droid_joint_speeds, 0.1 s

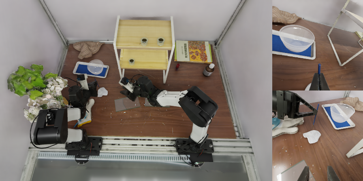R joints 48 105 52 26 -19 -10, 291 94 104, 32 84 -44, 94 -35 1, 30. L joints 4 79 12 47 21 -13, 342 269 96, 90 -30 -32, -20 -93 32, 2. Camera -146 -8 949, 46 3 -89, 2 -100 -2

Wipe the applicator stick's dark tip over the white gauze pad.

[0.14, 0.46, 0.79, -0.47, 0.07, -0.03, 0.74, 0.00, 0.00, 0.00, 0.00, 0.00, 0.00, 1.00]
